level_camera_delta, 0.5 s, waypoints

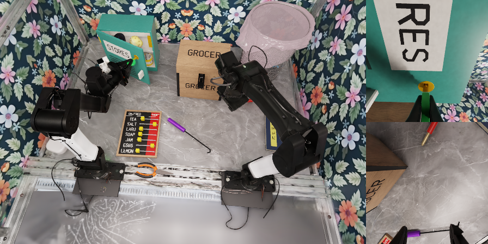R 181 691 446, 8 96 27, 56 18 -81, 48. L -222 682 636, 56 1 83, 0 -100 2, 8. Camera 878, 0 89 46, 100 0 0

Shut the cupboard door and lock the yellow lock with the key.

R550540530483528514501 L530500535501499499496
